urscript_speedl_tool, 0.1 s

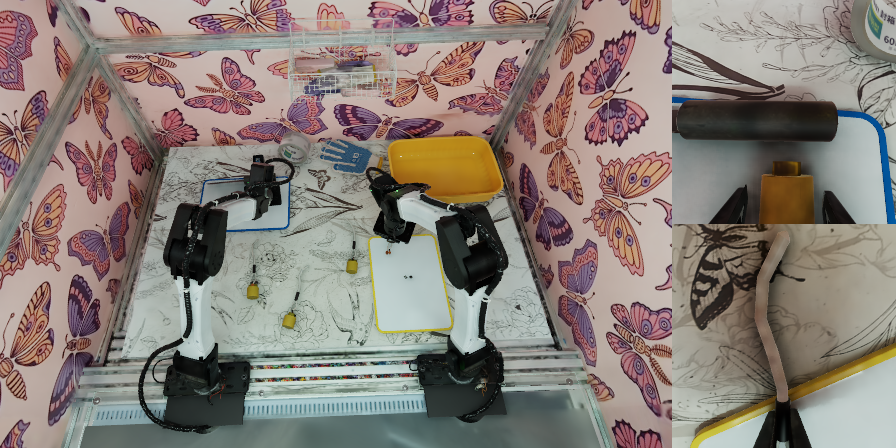R 157 951 522, 9 98 17, 91 -1 -40, 8. L -228 947 684, -8 71 70, 99 1 11, 48. Camera 974, -1 86 51, 100 1 0

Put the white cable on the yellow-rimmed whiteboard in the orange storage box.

speedl(in_tool([0.022, 0.000, -0.157, 0.00, 0.00, 0.00]), a=5) # right
rq_move(255) # right
speedl(in_tool([-0.034, -0.013, -0.133, -0.03, -0.06, 0.04]), a=5) # left
rq_move(102) # left
